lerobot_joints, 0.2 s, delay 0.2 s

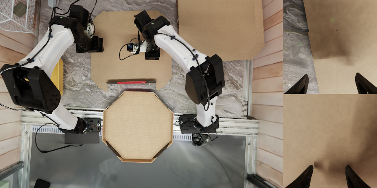R joints 33 131 105 -65 0 -57, 364 -67 22, -2 0 -100, 100 -1 -2, 59. L joints -10 118 88 -58 3 -10, 386 222 30, 1 -5 -100, -1 -100 5, 79. Camera 139 -13 739, 2 0 -100, -3 -100 0
{"right_j1.pos": 33.0, "right_j2.pos": 130.6, "right_j3.pos": 104.9, "right_j4.pos": -64.7, "right_j5.pos": 0.1, "right_j6.pos": -56.5, "right_grip.pos": 64, "left_j1.pos": -10.4, "left_j2.pos": 118.3, "left_j3.pos": 87.8, "left_j4.pos": -58.0, "left_j5.pos": 3.1, "left_j6.pos": -10.0, "left_grip.pos": 84}

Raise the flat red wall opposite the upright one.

{"right_j1.pos": 33.6, "right_j2.pos": 130.2, "right_j3.pos": 101.4, "right_j4.pos": -61.2, "right_j5.pos": 1.3, "right_j6.pos": -56.5, "right_grip.pos": 65, "left_j1.pos": -10.0, "left_j2.pos": 120.1, "left_j3.pos": 85.6, "left_j4.pos": -55.2, "left_j5.pos": 3.1, "left_j6.pos": -10.1, "left_grip.pos": 85}
